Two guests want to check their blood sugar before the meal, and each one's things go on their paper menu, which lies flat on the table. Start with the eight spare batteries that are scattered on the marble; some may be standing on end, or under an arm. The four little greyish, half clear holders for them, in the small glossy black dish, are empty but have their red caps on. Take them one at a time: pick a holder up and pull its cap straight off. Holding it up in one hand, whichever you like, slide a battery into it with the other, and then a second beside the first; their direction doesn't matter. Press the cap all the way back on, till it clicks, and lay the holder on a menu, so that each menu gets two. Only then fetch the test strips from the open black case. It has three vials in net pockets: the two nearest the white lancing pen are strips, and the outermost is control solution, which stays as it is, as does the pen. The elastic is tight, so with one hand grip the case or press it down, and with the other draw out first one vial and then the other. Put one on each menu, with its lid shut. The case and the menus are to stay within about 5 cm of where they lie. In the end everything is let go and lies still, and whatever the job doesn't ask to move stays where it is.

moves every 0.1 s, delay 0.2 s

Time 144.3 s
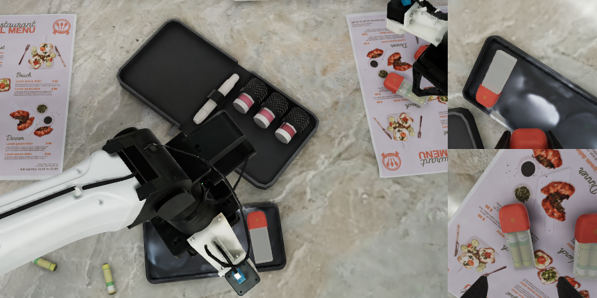C569 R577698351480598510570507572056 L499694296536593494430523432028

R420453483536505550500 L520451515473460455490
R420454478531499552500 L520447517471464453490
R420450474526491552500 L519442519468469452490
R420446468523484552500 L518438519467474450490
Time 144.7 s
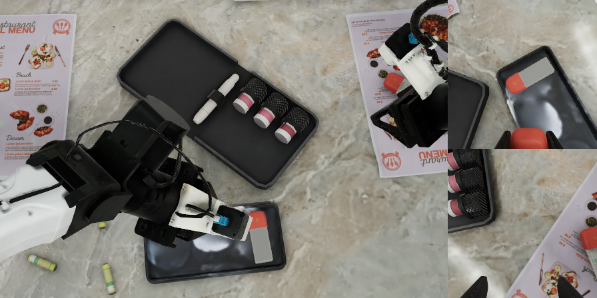C569 R556691337447574540574518565056 L499688300568573499478519404028

R421443463519477549500 L516431521465481449490
R423442457516471546500 L513425521464487448490
R428442453514467540500 L511423520468495452490
R433444451512464536500 L507429515471501458490
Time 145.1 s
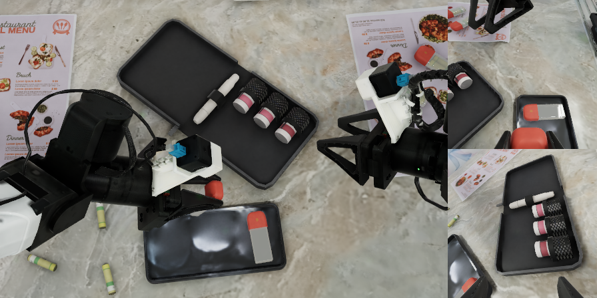C569 R532684325415537537551541576056 L500678308592539505512485402028

R448453457510469527500 L504441506481505468490
R462460463510474521500 L502452498491506477490
R479466473510483514500 L501463493499506485490
R492474482510491509500 L499474492502504490490
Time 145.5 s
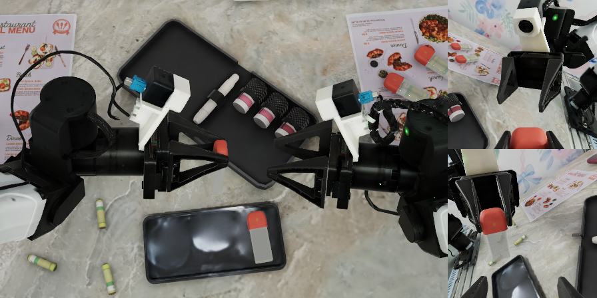C569 R514675314401509510513550586056 L502666315600509502506455411028

R499481488508495505500 L499482494503503494490
R499488489506497503500 L499487495504502495490
R499492490505497502500 L499489495504502496490
R500493491505498502500 L499490496505501496490
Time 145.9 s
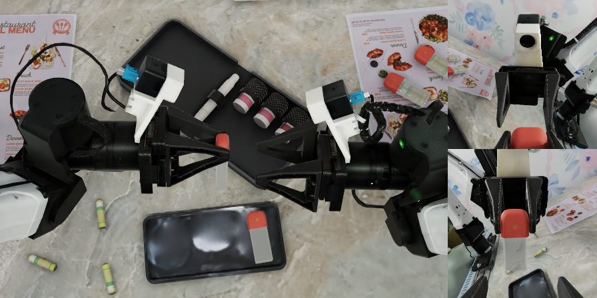C569 R512670312400503504505547588056 L503662314600504500501453412028

R500494492504498501500 L499492497504501498490
R500495494503499501500 L499494499503500498490
R499496497 L499496500
R500498499 L499496500
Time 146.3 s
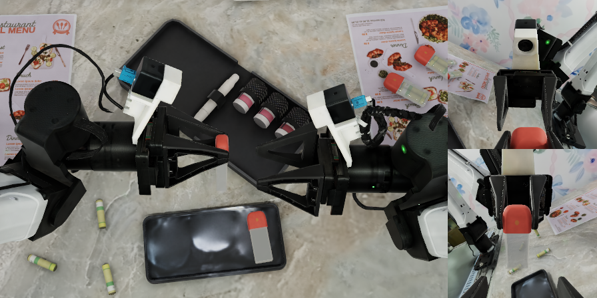C569 R512669310400501503503545589056 L502661313600501498499455411028

L500498500
hold
hold
R498501500
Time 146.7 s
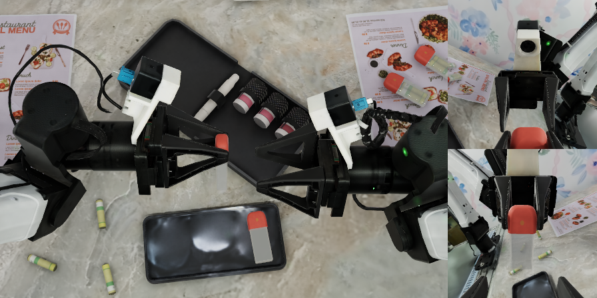C569 R512668309400501502502543590056 L502660313600500498499457410028

R495501500
R489502499
R484503499500501499500
R480503502
R479503506
R479502510500503499500
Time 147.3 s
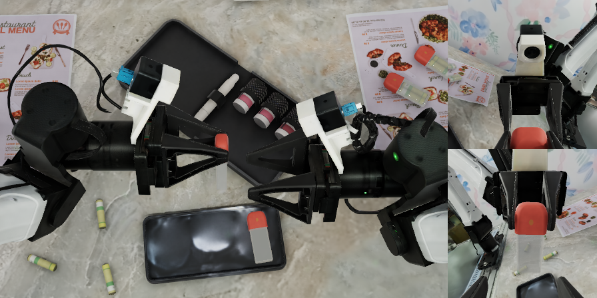C569 R507668306400501499499544590056 L502659313600500498499457410028

R479502513500504499500
R483504513500504499500
R487506511499504498500
R493506511500504498500
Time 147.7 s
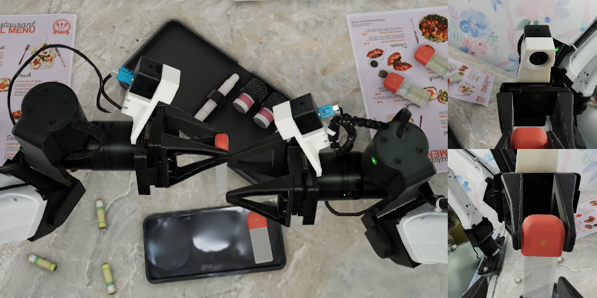C569 R501667306400501498499543590056 L502659313600500498499457410028

R495505510500503499500
R497505510500503499500
R497504509
R497503508
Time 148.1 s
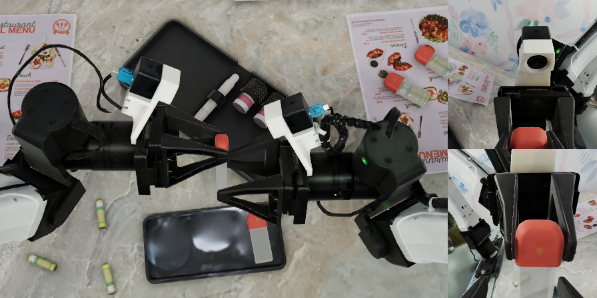C569 R500668306400502500501544590056 L502660313600500498499457410028

R497503508
R498504506
R499503504
R499502502
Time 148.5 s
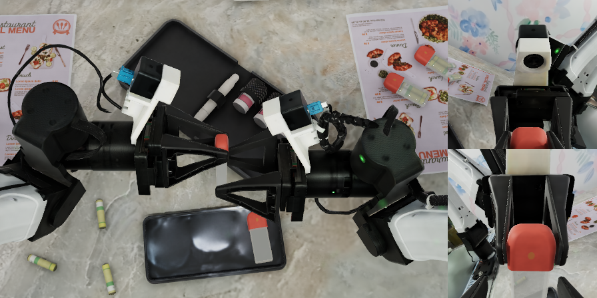C569 R499668308400502501502544590056 L502660313600501498499456410028

hold
hold
hold
hold
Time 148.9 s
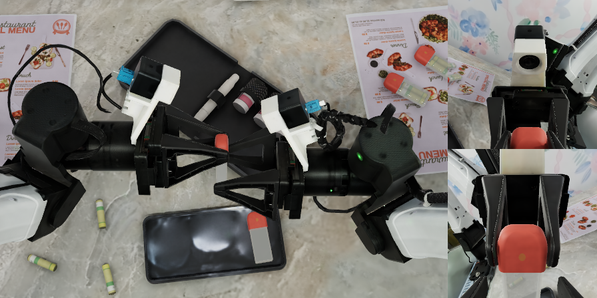C569 R499669309400502502503544590056 L502660313600501498499456410028

R500500499500500500460
R500500499500500500460
R500500499500500500463
R500500500500500500476
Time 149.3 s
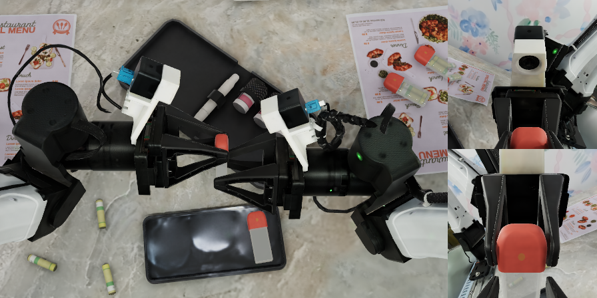C569 R499669309400502502503544590025 L502660313600501498499456410028

R500500499500500500476
R500500499500500500476
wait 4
R501502498499499499490 L499498501501500500490
R501504497498499499490 L499496502502499499490
R501508494495498498490 L499491503503499498490
R501512491493497497490 L499486505505498497490
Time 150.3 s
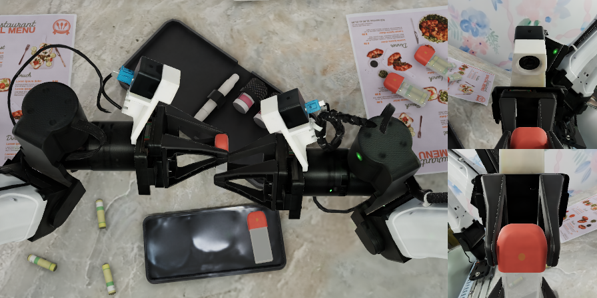C569 R499669309400502502503544590025 L502660313600501499499456410028

R502516489491496496490 L499482506507497496490
R502520487488495495490 L498478508509497495490
R502525484486494493490 L498473509511496494490
R502529481483493492490 L498469511512495493490
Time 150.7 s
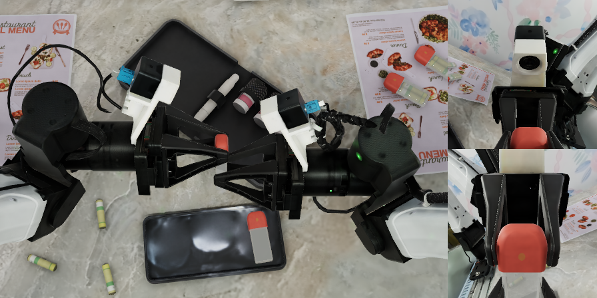C569 R499669309400502502503544590025 L502660313600501499499456410028

R503532479481492491490 L498464513514495492490
R503535476480491491490 L497459514516494491490
R503538474478491490490 L497453516518493490490
R504541471476490489490 L497448518520492489490
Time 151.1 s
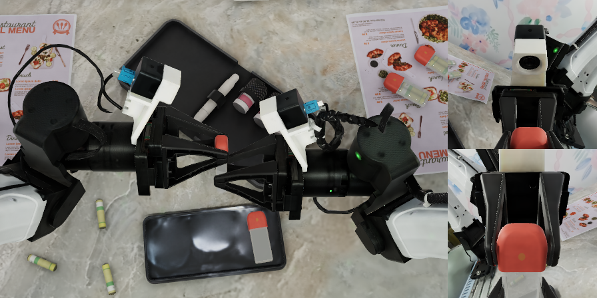C569 R499670308400504501503545589025 L502660312600502498499454411028

R504543471475490489490 L497446519522492488490
R504544470475489489490 L497443520523491487490
R504543470475490489490 L497442520524491487490
R504543470475490489490 L497443520524491487490
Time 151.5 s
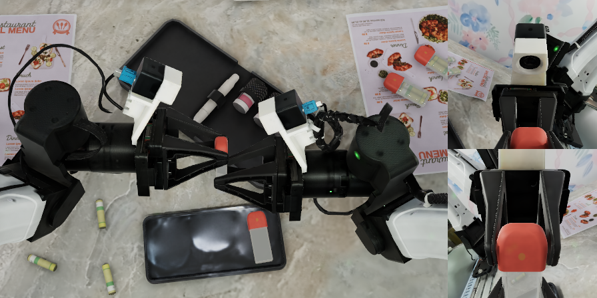C569 R499670308400504501503546589025 L502661312600503498500453412028

R504543470475490489490 L497443520524491487490
R504542471476490489490 L497442520524491487490
R504542471476490489490 L497442520524491487490
R504542471476490489490 L497442520524491487490
R504543470475490489490 L497444519523492487490
R505546469474490489490 L498450517522492488490
R504525481485493494490 L500493499506500497490
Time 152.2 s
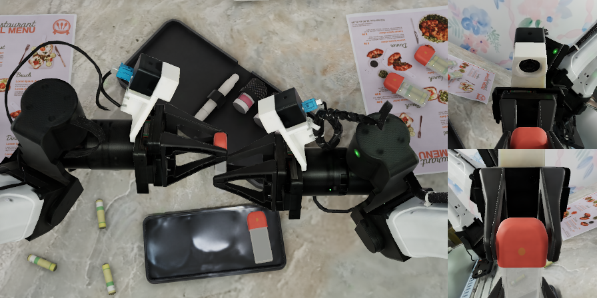C569 R499675305400509496502555584025 L501648318600494506504467406028

R502504495495497499490 L505537492490505506490
R501496500 L506545494486506509490
R501494503 L505535494488505507490
R500494504502501502490 L504519494493505505490
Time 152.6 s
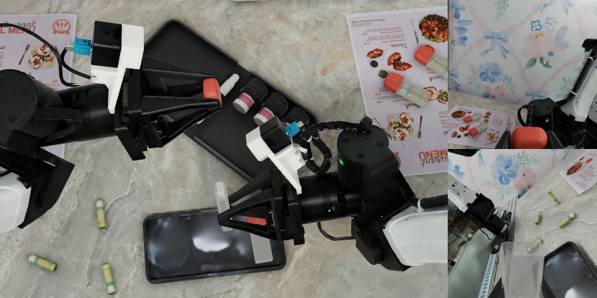C569 R500683299402515488501567575025 L500642320599487509507479402028

R500494505503501501490 L503508494496504502490
R499494504503501501490 L502504496498503501490
R499495504503501501490 L501502498
R499495503503501501490
